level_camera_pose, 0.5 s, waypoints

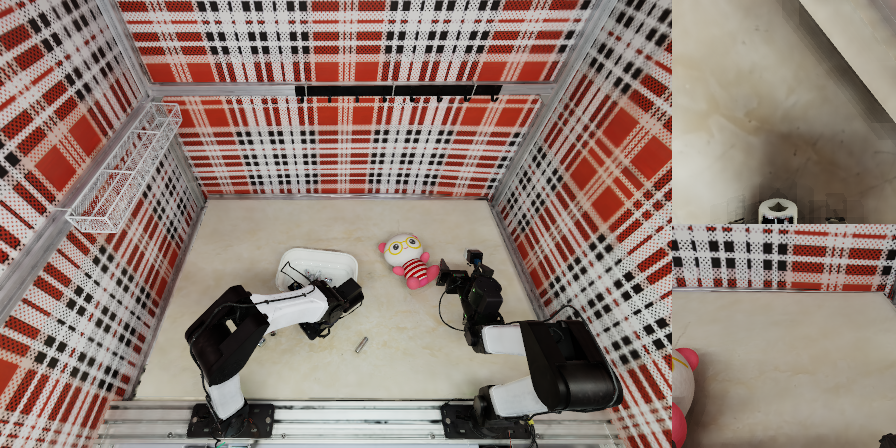R 358 770 492, 7 22 97, 100 -4 -6, 87. L -67 863 356, -25 93 27, 73 0 68, 33. Camera 886, 0 77 64, 100 0 0
R590693373507522597600496494087 L483716339475593527573500568033

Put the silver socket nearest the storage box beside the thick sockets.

L482717338475593526575501567033
